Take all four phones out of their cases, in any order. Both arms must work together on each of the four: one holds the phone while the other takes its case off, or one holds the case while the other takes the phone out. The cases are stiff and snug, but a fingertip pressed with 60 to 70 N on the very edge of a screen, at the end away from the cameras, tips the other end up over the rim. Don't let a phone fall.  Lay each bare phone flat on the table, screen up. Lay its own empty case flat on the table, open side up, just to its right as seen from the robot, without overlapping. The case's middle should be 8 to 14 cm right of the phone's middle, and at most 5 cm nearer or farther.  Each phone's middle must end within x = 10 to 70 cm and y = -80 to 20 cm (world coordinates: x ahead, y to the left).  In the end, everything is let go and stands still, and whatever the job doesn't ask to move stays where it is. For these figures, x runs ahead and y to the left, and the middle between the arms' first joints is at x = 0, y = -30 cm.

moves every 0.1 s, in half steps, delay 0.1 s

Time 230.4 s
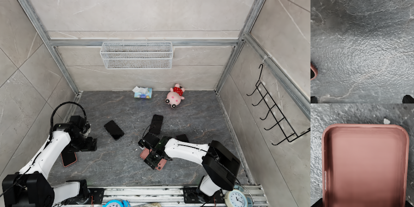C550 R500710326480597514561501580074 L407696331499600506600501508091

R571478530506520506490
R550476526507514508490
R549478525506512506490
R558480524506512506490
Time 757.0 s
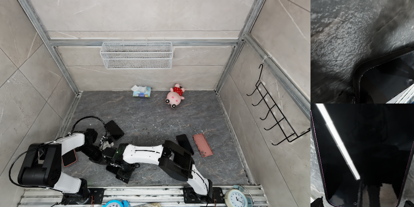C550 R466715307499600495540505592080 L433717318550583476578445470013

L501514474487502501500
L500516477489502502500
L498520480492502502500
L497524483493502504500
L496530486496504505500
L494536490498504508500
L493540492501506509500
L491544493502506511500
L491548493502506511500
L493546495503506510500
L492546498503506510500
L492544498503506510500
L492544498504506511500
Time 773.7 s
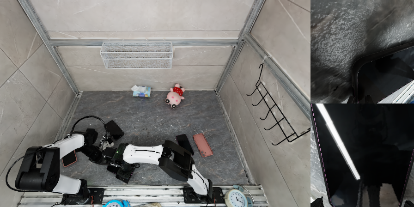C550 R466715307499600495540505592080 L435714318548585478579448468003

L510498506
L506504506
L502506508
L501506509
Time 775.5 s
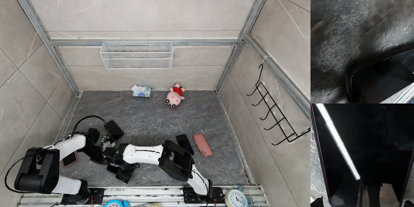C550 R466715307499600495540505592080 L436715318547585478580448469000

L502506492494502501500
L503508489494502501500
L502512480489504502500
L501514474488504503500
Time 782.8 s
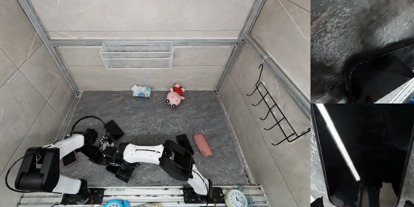C550 R466714308497600495539505592080 L434714317549584477578446470012

R497508502 L489508513
R498508501 L494510513
R498508501 L495512512
R498508501 L495512512
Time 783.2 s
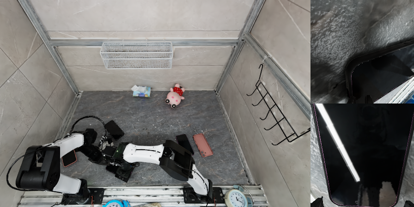C550 R465714308497600495540506592080 L434714318550583476578445470012

R500510500 L495512512
R502512499 L495512512
R503514498 L495512512
R503512498 L495512512
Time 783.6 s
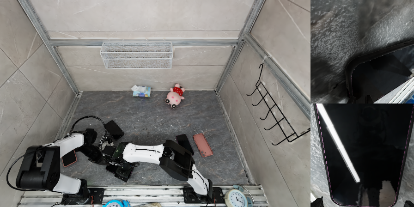C550 R465714308497600495539506592080 L434714318550583476578445470012

R502508499 L497512511
L496512509
L496512509
L494512510
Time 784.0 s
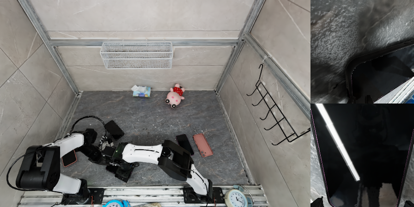C550 R465715308498600495540505592080 L434714318550583476578445470012

L496512509
L496512509
L496500505501500502500
L497490499501496502500
L497488502
L498484501
L498486501
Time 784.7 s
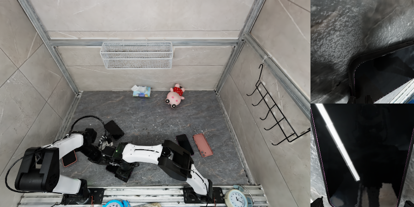C550 R465715308498600495540505592080 L433714318548585478580448470012

L498488501
L494492510
L493494516
L495494519499500494500
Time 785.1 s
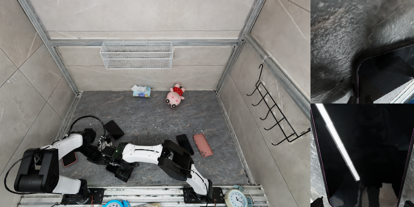C550 R465715308498600495540505592080 L432714318547585478581448471012

L500496516500502493500
L503500512503502494500
L506500510503502494500
L508504509503500494500
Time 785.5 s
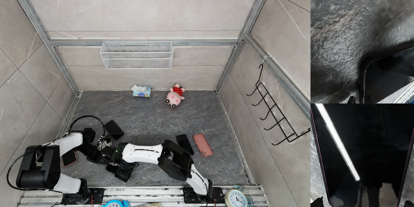C550 R465715308498600495540505592080 L431715319547585478581448471012

L510508506500500493500
L511506503499500494500
L510504501499500494500
L508498502499498494500
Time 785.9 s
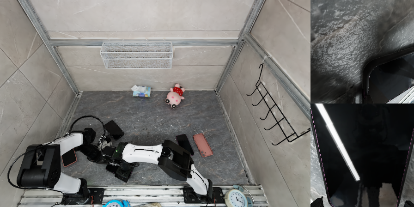C550 R465715308498600495540505592080 L431716320547586478581448471012

L508498502499498494500
L509498499499498494500
L509498499499498494500
L509498499499498494500
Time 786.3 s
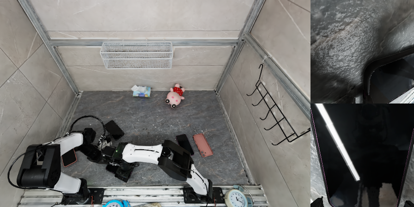C550 R465715308498600495540505592080 L431716320547586479581449471012

L508496502499500494500
L508496502499500494500
L505496501
L505496501
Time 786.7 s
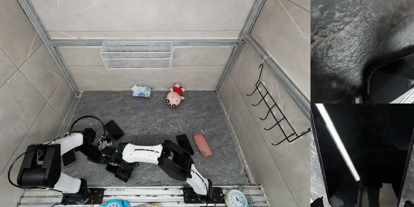C550 R465715308498600495540505592080 L431716320548585478580448471012

L505496501
L504496502
L504496502
L501496502
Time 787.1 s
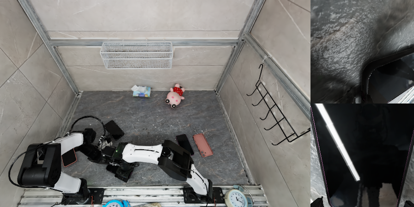C550 R465715308498600495540505592080 L432716320550584478579446472012

L498498504
L497498502
L497498502
L497498502
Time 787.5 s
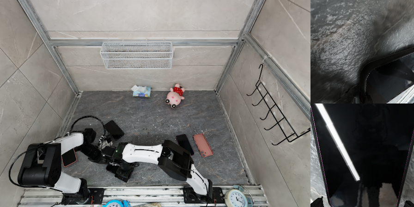C550 R465715308498600495540505592080 L432716320550584478579445472012

hold
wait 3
R503500498 L497498499
R506500499 L497494499
R506502499 L498494501
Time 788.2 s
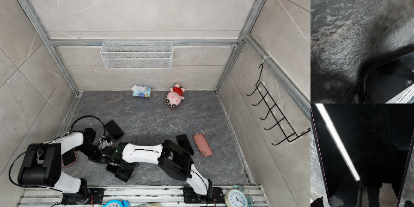C550 R465715308498600495540505592080 L432716320550584478579445472012

R506502499 L500494500
R506502499 L500502500
R508502498 L500508500
R508502498 L500508500
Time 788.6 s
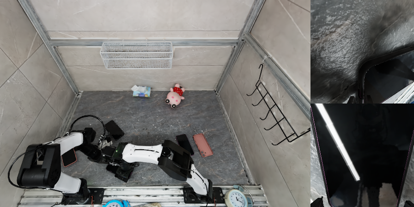C550 R465715308498600495540505592080 L432715320550584478579446471012

R506500499 L500508500
R502496499 L500508500
R500494500 L500508500
R500494500 L500506500
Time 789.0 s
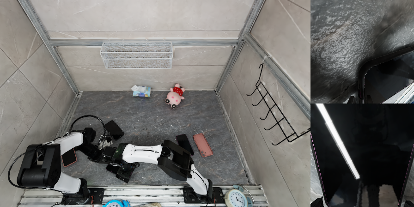C550 R467716308500600494540505592080 L432715320550584479579446471012

R497492499 L502506499
R496492500 L501506497
R496492500 L500504496
R497492502 L500502496
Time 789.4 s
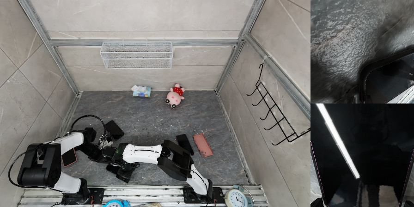C550 R467716308500600495540505592080 L432716321549584479579446470012

R497492502 L500502496
R498496501
hold
hold
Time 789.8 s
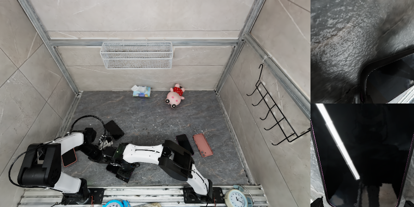C550 R466715308499600495540505592080 L432716320549584478579446471012

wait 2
L500496500
L500494500
L506494499
L511494496
L514494496
L511496498
L506498503
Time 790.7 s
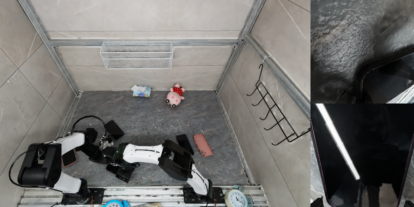C550 R466715308499600495540505592080 L433716319549584476579446472012

L503498505
L503498505
L503496505
L505496504
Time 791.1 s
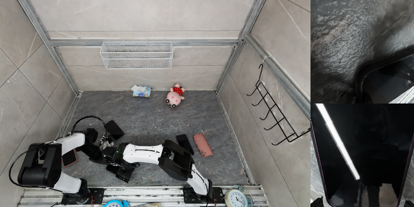C550 R466715308499600495540505592080 L433716319549584477580446472012

L504496502
L504496502
L504496502
L504496502
L504496502
L503496501
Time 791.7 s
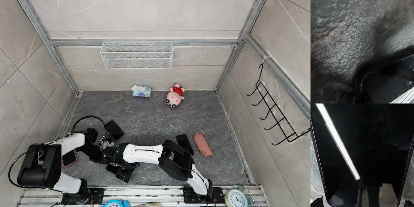C550 R466715308499600495540505592080 L434716319549585478580447471012

L503498501
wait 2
L501498497
L500498493
L500498493
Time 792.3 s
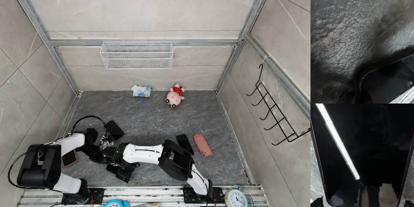C550 R466715308499600495540505592080 L434716319549584478579447471012

L500500493
hold
hold
hold
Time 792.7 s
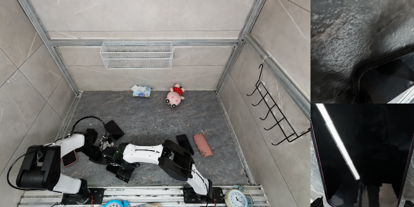C550 R466715308499600495540505592080 L434716319549584478579446471012

hold
L498500497
L495500496
L496500498
L496498498
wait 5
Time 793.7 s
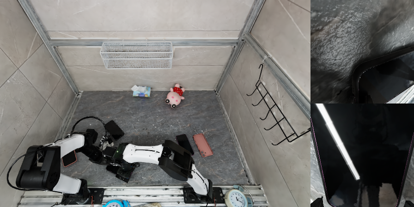C550 R466715308499600495540505592080 L434716318549584478579446471012

hold
hold
hold
hold
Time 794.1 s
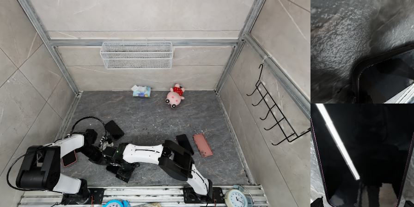C550 R466715308499600495540505592080 L434716318549584478579446471012

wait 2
L498502501498498501500
hold
L497504499
L499506498496498500500
L500508493493498500500
L500512488491500501500
L502514480488500500500
L503516473487502501500
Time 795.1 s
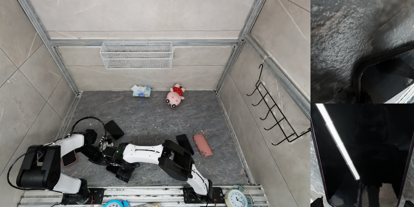C550 R466715308499600495540505592080 L433716317549584477579446472012

L504514475488502500500
L501516478491502501500
L501520481492502502500
L501524486495502503500
L498530489498504504500
L498534492499504505500
L498538497501504506500
L498542497504506507500
L496544498504506507500
L496544498504506507500
L497544499504506507500
L496544498504506507500
L496544498504506507500
L496544498504506507500
L496544498504506507500
L496544498503506510500
L496544498503506510500
L496544498503506510500
L496544498503506510500
L496544498503506510500
L496544498503506510500
L496544498503506510500
L496544498503506510500
L496544498503506510500
L496544498503506510500
L496544498503506510500
L496544498503506510500
R500502500 L496544498503506510500
L496544498503506510500
L496544498503506510500
L496544498503506510500
L496544498503506510500
L496544498503506510500
L496544498503506510500
L496544498503506510500
L496544498503506510500
L496544498503506510500
R500504500 L496544498503506510500
L496544498503506510500
R500504500 L496544498503506510500
R502504499 L496544498503506510500
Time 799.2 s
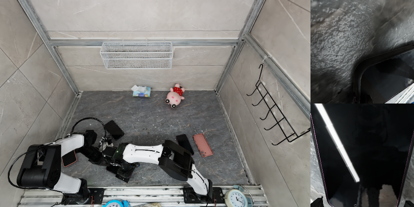C550 R466715308498600495540505592080 L433717317550583477579445473012

R502504499 L496544498503506510500
R502504499 L496544498503506510500
R502504499 L496544498503506510500
R502504499 L496544498503506510500
R502502499 L496544498503506510500
L496544498503506510500
L496544498503506510500
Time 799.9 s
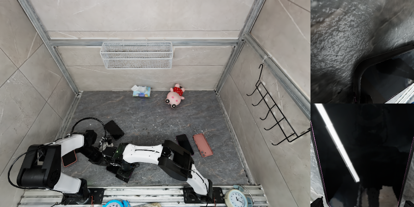C550 R466715308498600495540505592080 L433717317551583477579445473012

L496544498503506510500
L496544498503506510500
R500498500 L496544498503506510500
L496544498503506510500
L496544498503506510500
L496544498503506510500
L496544498503506510500
L496544498503506510500
L496544498503506510500
L496544498503506510500
L496544498503506510500
L496544498503506510500
L496544498503506510500
L496544498503506510500
L496544498503506510500
L496544498503506510500
R498498501 L496544498503506510500
L496544498503506510500
L496544498503506510500
L496544498503506510500
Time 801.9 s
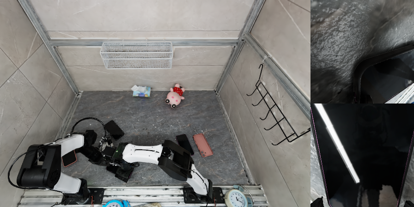C550 R465715308497600495540505592080 L433717317551583477579445473012

L496544498503506510500
L496544498503506510500
L496544498503506510500
L496544498503506510500
L496544498503506510500
R503502498 L496544498503506510500
R503504498 L496544498503506510500
R504504500 L496544498503506510500
R504504500 L496544498503506510500
R504504500 L496544498503506510500
R503504498 L496544498503506510500
R503504498 L496544498503506510500
R505504497 L496544498503506510500
R506504499 L496544498503506510500
L496544498503506510500
L496544498503506510500
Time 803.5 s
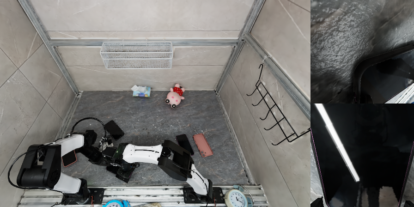C550 R466716308499600495540505592080 L433717317551583477579445473012

R498496501 L496544498503506510500
R498496501 L496544498503506510500
R498496501 L496544498503506510500
R498496501 L496544498503506510500
R497496499 L496544498503506510500
R497496499 L496544498503506510500
R498496501 L496544498503506510500
R498496501 L496544498503506510500
L496544498503506510500
L496544498503506510500
L496544498503506510500
L496544498503506510500
L496544498503506510500
L496544498503506510500
L496544498503506510500
L496544498503506510500
R497494502 L496544498503506510500
R494492501 L496544498503506510500
R494492501 L496544498503506510500
R492492502 L496544498503506510500
R492492502 L496544498503506510500
R490494503 L496544498503506510500
R492494502 L496544498503506510500
R492494502 L496544498503506510500
R494496501 L496544498503506510500
